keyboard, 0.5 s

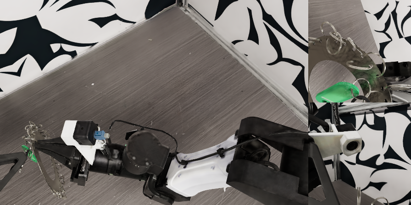R -201 520 215, -97 -23 12, 12 0 99, 2. L -244 526 188, 64 38 68, 53 -85 -3, 17. Camera 753, 0 86 50, 100 0 0

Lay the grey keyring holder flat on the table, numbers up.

R> x2 L> f1 x4
